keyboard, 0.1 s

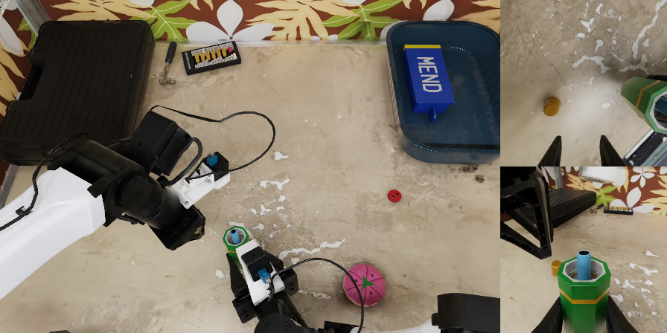R -35 619 169, -47 25 85, 88 1 48, 39. L -119 596 212, 27 96 6, 66 -13 -74, 36. Camera 703, -3 88 48, 100 4 0

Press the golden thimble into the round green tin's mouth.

R> x11 L> a3 f4 w1 q1
